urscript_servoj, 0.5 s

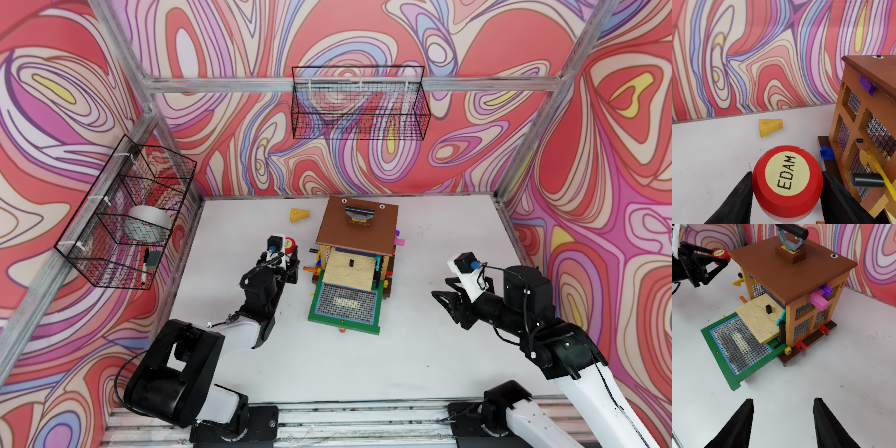R joints 19 39 46 -40 -17 -10, 218 -177 259, 66 55 -51, 63 -78 -2, 43. L joints -20 84 23 53 -8 0, 390 195 177, 98 -17 -13, -18 -98 -1, 45. Camera -119 63 905, 63 -1 -77, -2 -100 -1
servoj([0.3372, 0.6804, 0.8004, -0.7013, -0.3014, -0.1825]) # right
rq_move(135) # right
servoj([-0.3472, 1.4586, 0.4028, 0.9233, -0.1422, 0.0009]) # left
rq_move(130) # left

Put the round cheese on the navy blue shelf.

rq_move(136) # right
servoj([-0.6316, 1.3441, 0.3283, 0.8905, -0.3971, -0.0308]) # left
rq_move(255) # left
